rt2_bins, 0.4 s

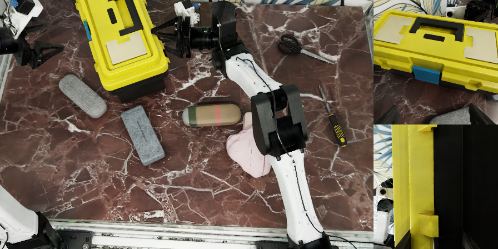R 530 71 134, 1 100 -5, 1 -5 -100, 54. L 462 311 220, 50 -67 -55, -80 -60 0, 79. Camera 18 -37 891, 34 2 -94, 5 -100 -1

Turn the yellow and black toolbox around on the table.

0 130 131 126 131 130 132 201 128 128 128 128 128 128 46
